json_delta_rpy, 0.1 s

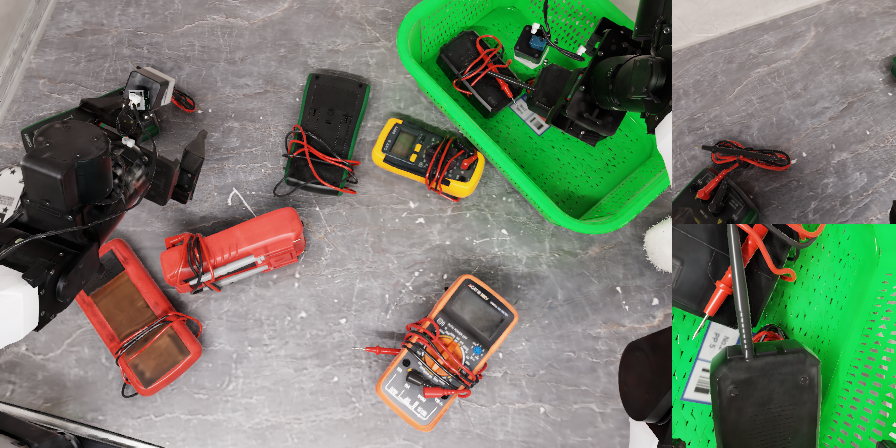R 595 -194 97, 47 19 -86, 88 -21 43, 80. L 401 277 126, 87 -2 -50, -15 -97 -22, 88. Camera 153 3 750, 28 7 -96, 25 -97 0

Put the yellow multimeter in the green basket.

{"left": {"position": {"x": 4.9, "y": -11.9, "z": 1.0}, "rotation": {"roll": 1.3, "pitch": 1.6, "yaw": -3.5}}}
